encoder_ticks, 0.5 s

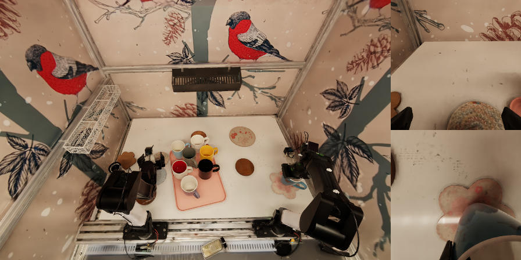R joints -27 71 51 -58 -7 -24, 219 -390 103, 22 3 -97, -4 -100 -4, 7. L joints -4 91 10 67 -12 1, 360 315 92, 95 15 -26, 14 -99 -7, 93. Camera -124 59 873, 65 0 -76, -2 -100 -2
1745,2851,2627,1386,1967,1780,7,2002,3085,2167,2808,1906,2056,93

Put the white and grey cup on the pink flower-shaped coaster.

1752,2847,2604,1391,1971,1786,28,2002,3085,2167,2808,1906,2056,93
